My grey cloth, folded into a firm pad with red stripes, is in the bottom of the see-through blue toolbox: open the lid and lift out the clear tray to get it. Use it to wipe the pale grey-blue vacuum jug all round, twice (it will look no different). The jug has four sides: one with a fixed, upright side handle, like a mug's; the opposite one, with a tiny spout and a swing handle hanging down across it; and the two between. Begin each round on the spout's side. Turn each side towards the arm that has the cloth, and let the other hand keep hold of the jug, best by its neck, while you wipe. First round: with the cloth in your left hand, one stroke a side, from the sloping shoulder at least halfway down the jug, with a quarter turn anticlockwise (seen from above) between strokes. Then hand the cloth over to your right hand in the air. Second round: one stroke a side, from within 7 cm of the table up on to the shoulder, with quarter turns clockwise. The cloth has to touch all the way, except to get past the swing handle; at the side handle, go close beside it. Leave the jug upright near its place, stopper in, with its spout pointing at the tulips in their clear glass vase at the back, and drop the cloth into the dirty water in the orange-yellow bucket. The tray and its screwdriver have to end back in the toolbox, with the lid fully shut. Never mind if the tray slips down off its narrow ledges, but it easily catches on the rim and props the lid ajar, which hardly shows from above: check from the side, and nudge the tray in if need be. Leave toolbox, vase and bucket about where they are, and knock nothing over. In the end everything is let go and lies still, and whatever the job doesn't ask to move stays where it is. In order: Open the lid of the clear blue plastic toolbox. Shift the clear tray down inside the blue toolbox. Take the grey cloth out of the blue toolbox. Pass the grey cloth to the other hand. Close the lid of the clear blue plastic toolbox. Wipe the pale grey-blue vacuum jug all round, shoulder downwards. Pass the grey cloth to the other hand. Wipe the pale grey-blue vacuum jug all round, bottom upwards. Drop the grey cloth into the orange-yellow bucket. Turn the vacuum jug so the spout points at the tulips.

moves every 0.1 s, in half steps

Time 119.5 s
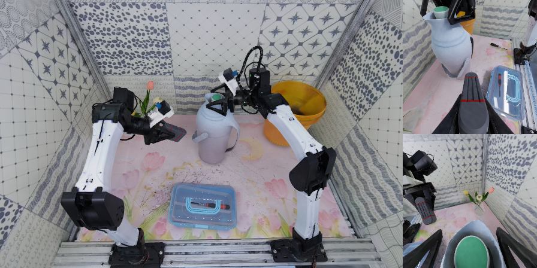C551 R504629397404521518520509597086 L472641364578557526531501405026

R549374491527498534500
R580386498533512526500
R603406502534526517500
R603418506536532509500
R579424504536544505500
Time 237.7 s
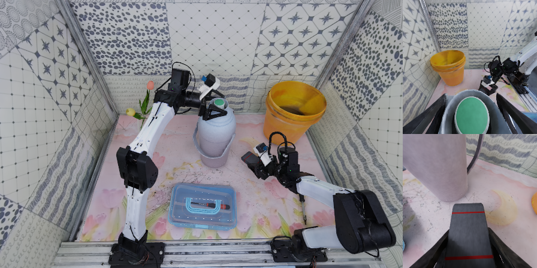C551 R557702370447558562576500565053 L520631390598520499499501400080

R456522537516480505490 L501512505
R449518540515480506490 L501512505
R450508550515484506490 L501514510
R446510554510488506490 L501514510
R446516545505492503490 L502514508
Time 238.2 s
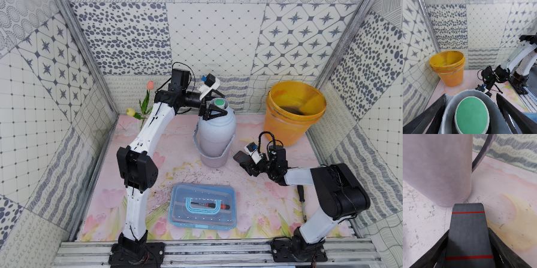C551 R549711378442557558571500571053 L521631390598519498498501400080

R454506524501494503490 L502512508
R465496512497496501490 L503512506
R481472501496498500490 L504514505
R489460491489500498490 L505514503
R493430484489500498490 L505514503
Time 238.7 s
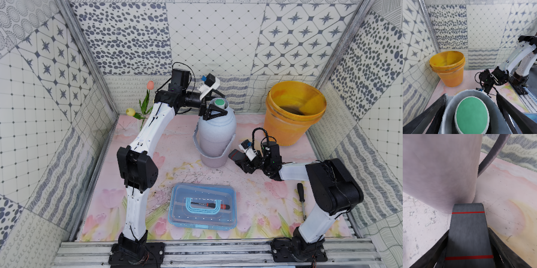C551 R544710380441559555569502572053 L521631390598518498498500400080

R497406482491498499490 L505514503
R496420484 L503514502
R498424480490498497490 L503514502
R501428475485498494490 L503514502
R502432473486498492490 L503514502
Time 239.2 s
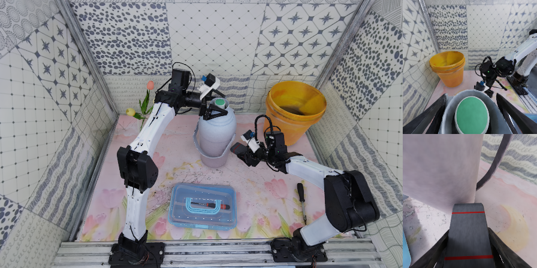C551 R545693380443562553570503572053 L521631390598518498498500400080

R504426472485498489490 L503514502
R504426470483496485490 L503514502
R505428471480496483490 L501514503
R505422471481496484490 L501514503
R504418470483496485490 L500514504
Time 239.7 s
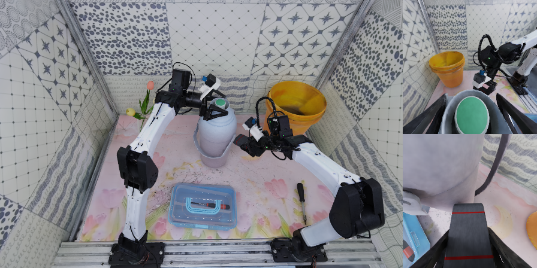C551 R546676379447570549570503571053 L521631389598518498498501400080

R503420471486496485490 L500514504
R499424474485496486490 L499512506
R496430479485496486490 L499512506
R494448483484496488490 L499512506
R488448489485496489490 L499512506
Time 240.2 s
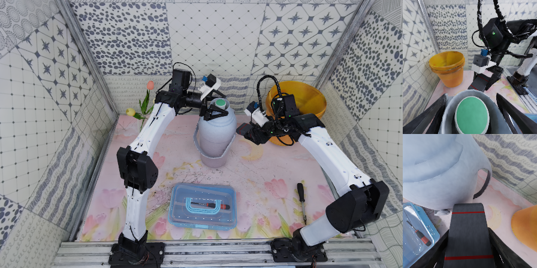C551 R546657379452575546570501571053 L521631389598519498498501400080

R482442494485496489490 L499510506
R482454494486496492490 L499510506
R475452504493496496490 L499512506
R463448511499494502490 L499512506
R466456510499494502490 L498512508
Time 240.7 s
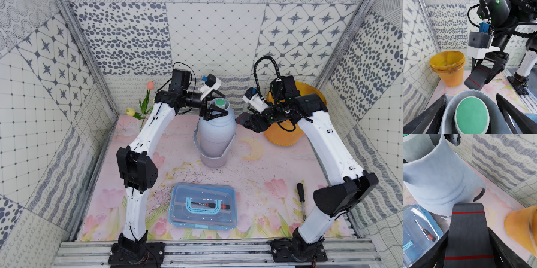C551 R544644382455577545570498572053 L521631389598519499499501400080

R480470507504494505490 L496512507
R495482497505494507490 L497512510
R522500474510496510490 L497510510
R542506455515496514490 L497510510
R549504443519496516490 L497510510
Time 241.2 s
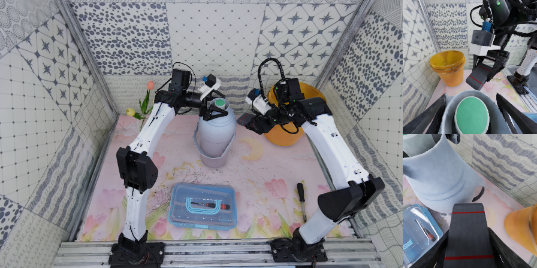C551 R547645379453575546570499572053 L521631389598520499499501400080

R540500459527498518490 L496506511
R528518475529498517490 L497502512
R517534487524498514490 L497498512
R509548501522500513490 L497498510
R499550509524500514490 L496498507
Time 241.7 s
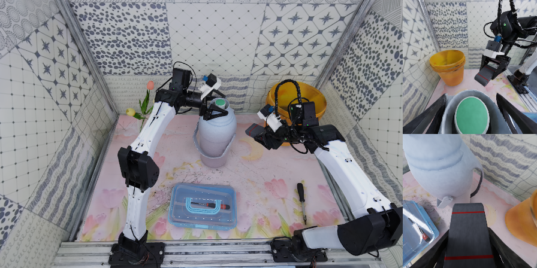C551 R555655372450567554572497570053 L521631390598521499499501400080

R499558509524502514490 L496498507
R496528511521500512490 L496498507
R497524512521502512490 L496498507
R498530511520502514490 L496498507
R503558499515504514490 L496498507
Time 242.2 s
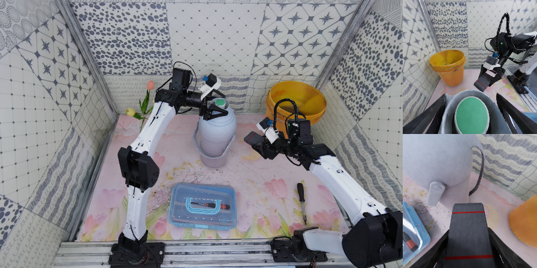C551 R555669372448561560573496568053 L521631390598521499499501400080

R501548498512502511490 L496498507
R497542501515502511490 L496498507
R495540504516502512490 L497498505
R498558499516504512490 L496498502
R497546501513504510490
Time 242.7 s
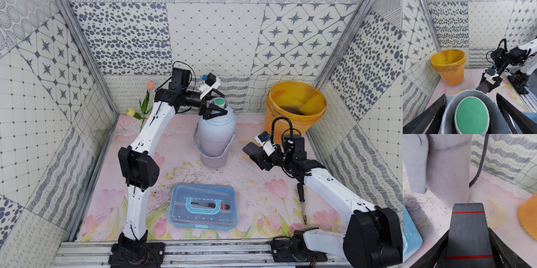C551 R556685370448559561575497566053 L521631391598521500500500400080

R496540500511504509490
R494532503509502508490
R497544498503502506490
R499536497
R498530496500502504490
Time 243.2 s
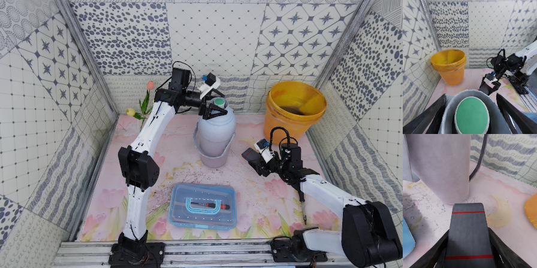C551 R556693369448557563576498565053 L521631391598521500500500400080

R498524496
R497530494499502502490
R498532492 L502496497
R497528494 L502496497
R498526492499502502490 L502498497
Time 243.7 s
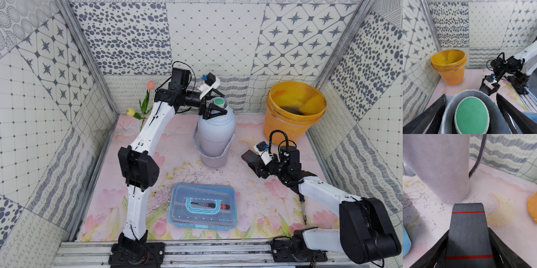C551 R556697369448557563576498564053 L520631391598520500500500400080

R498526492 L502498497
R498526492496502502490 L502498497
R497522494 L502498497
R497516494 L502498497
R497512494 L502498497
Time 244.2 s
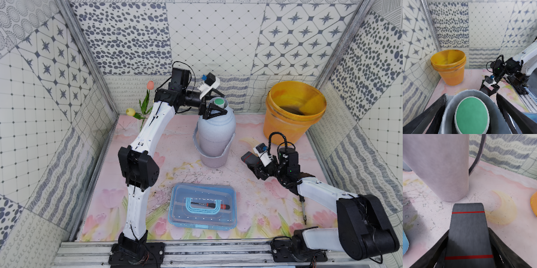C551 R556699368448557563577499564053 L520631391598520500500499400080

R497510494
R498512492
R498512492
R498510492
R498504496
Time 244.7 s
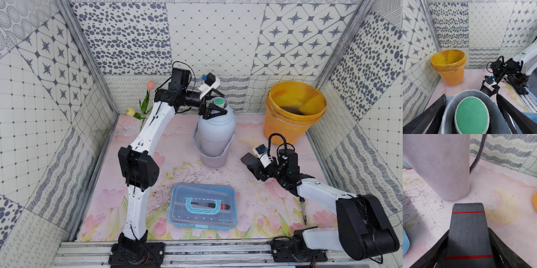C551 R556700367448558563577500564053 L521631391598520500500499400080

hold
hold
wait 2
L501494498
L499490497
L500490496497500501514
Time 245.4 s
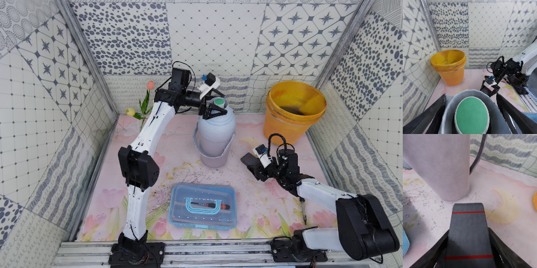C551 R556700367448557563577500564053 L521631391598520499499500400080

L500488496497500501508
L498474499498500499507
L498460503500500496500
L494434506504500486500
L489412503505500475500
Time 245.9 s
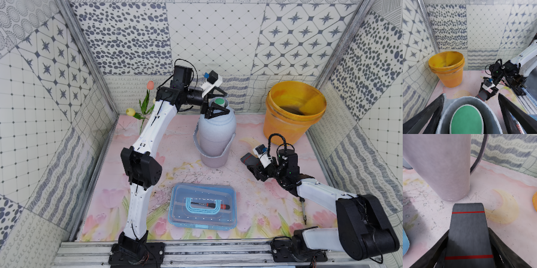C551 R556700367448557563577500564053 L523628390598519497497498400086

L481402501505500471500
L473388494507498467500
L451386492515496474500
L430394494521494480500
L409414505523482488500
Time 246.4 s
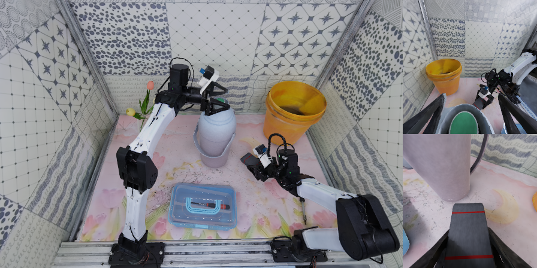C551 R556700367448557563577500564053 L521622389600507494495494400086

L389440519519470495500
L396454528518466497500
L420452518518456497500
L442452508518446497500
L458446501519436495500
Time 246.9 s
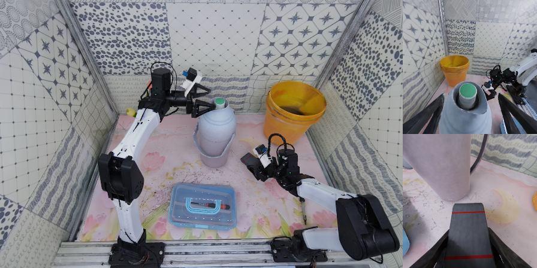C551 R556700367448557563577500564053 L508624389599509512513493401086

L467428501523432492500
L474424508523428492500
L474428517521426491500
L471438522517422491500
L466444527515420490500
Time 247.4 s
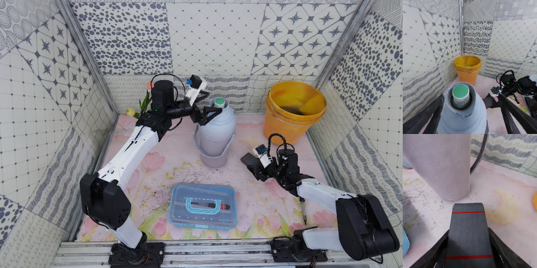C551 R556700367448557563577500564053 L510621382590511542543498410086

L465444528513420489500
L460442530513418489500
L457442530513418486500
L454444531513416486500
L453446533513416486500
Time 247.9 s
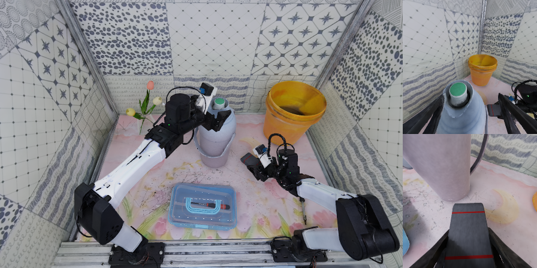C551 R556700367448557563577500564053 L515623380570513570571501429086

L450446534511414485500
L447448536509414484500
L446454538509414484500
L448462546506416485500
L451468548505420487500
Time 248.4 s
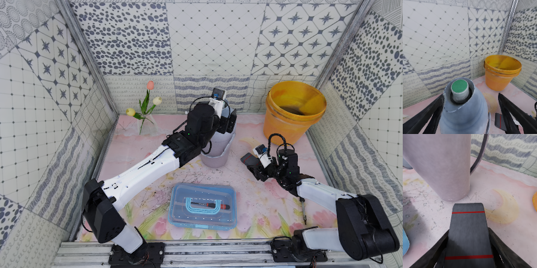C551 R556700367448557563577500564053 L517624380543515589590503456086

L449466544505432487500
L447466536505442487500
L449464533505450487500
L457464530505456487500
L465470528505460487500
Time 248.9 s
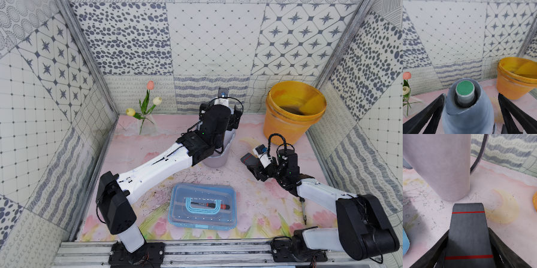C551 R556700367448558563577500564053 L517626384519516597598504480086

L468476528504462489500
L467474525504468489500
L465470521504474489500
L461466519507478488500
L462464517507480488500
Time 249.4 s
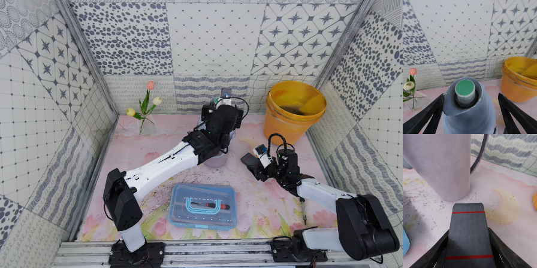C551 R556700367448558563577500564053 L517627385511517598599505488086

L465464517508482486500
L467464518508482486500
L473468514507486488500
L480476511505490491500
L487488511503494495500
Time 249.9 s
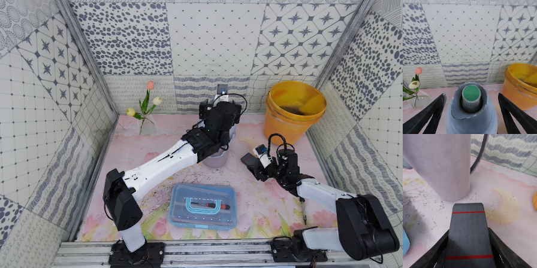C551 R556700367448558563577500564053 L514623386506514599600501494086

L493496508
hold
hold
hold
hold
